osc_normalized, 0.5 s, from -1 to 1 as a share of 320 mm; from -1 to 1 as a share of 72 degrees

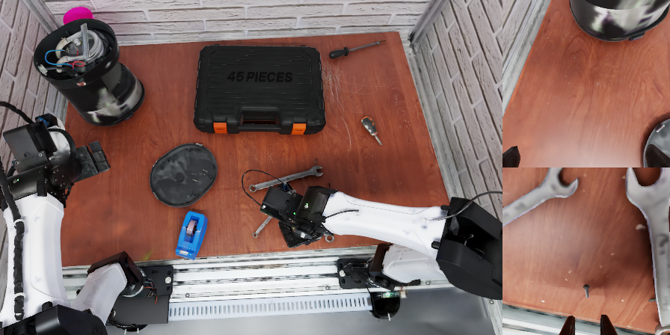R 99 -114 42, -3 -2 -100, 34 -94 0, 18. L 269 404 165, 53 18 -83, 34 -94 1, 94. Camera -21 19 856, 35 -2 -94, -4 -100 1

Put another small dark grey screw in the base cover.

[-0.002, 0.001, -0.001, -0.002, -0.003, 0.002, 0.59, 0.000, 0.000, 0.000, 0.000, 0.000, 0.000, -1.00]
